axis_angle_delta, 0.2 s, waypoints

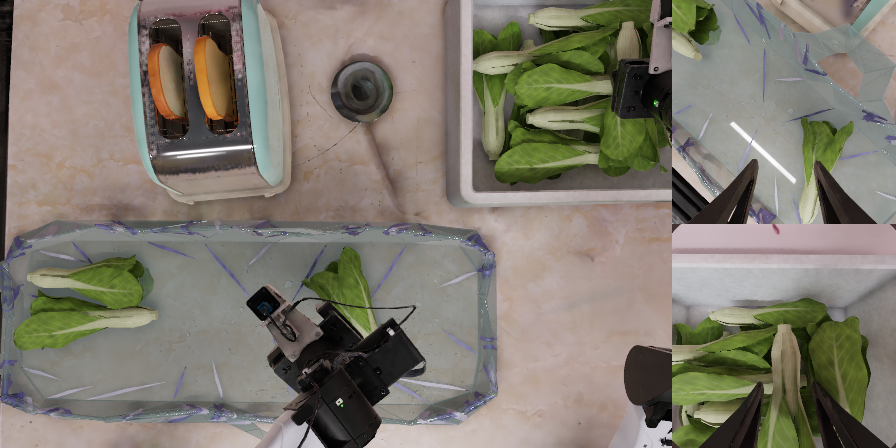R 599 -361 124, 52 2 -86, 3 -100 0, 52. L 262 76 107, 32 28 -90, 68 -73 1, 61. Camera 366 10 953, 4 3 -100, 0 -100 -3

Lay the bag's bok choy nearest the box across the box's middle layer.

right position: 0.7 -0.5 0.8; rotation: -0.17 -0.81 -0.56 2.7; gripper: 5.2
left position: 1.1 8.3 0.4; rotation: 0.05 0.14 0.99 11.2; gripper: 6.2
